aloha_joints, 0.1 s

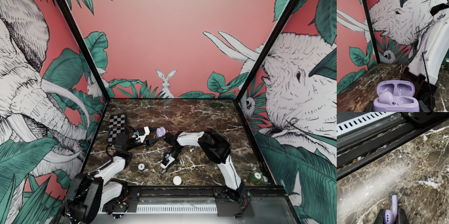R joints 49 127 79 -49 -54 -97, 134 66 13, -66 47 -59, 59 81 -1, 14. L joints -12 66 19 57 56 1, 248 103 249, 35 -93 10, -92 -36 -16, 49. Camera -126 53 887, 63 -1 -77, 0 -100 0
[-0.218, 1.144, 0.328, 0.988, 0.972, 0.022, 0.53, 0.859, 2.218, 1.383, -0.850, -0.944, -1.697, 0.15]

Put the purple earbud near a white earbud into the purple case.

[-0.218, 1.144, 0.328, 0.988, 0.972, 0.022, 0.41, 0.859, 2.218, 1.383, -0.850, -0.944, -1.697, 0.11]
